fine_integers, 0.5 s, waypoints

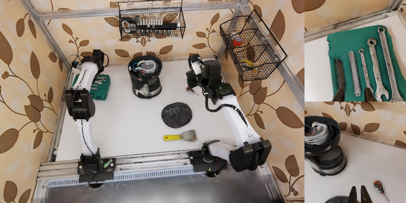R 349 -216 304, 81 31 -50, 35 -94 0, 6. L 484 359 164, 25 61 -75, 94 -35 3, 24. Camera -190 -1 956, 52 -2 -86, -8 -100 -2
34871,-21588,30372,-25304,-4549,-14680,560,48389,35926,16425,-21540,-15101,-8391,2431

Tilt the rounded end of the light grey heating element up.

34887,-21573,30398,-25292,-4579,-14699,552,47221,24955,25347,-28037,-8780,-9784,2442
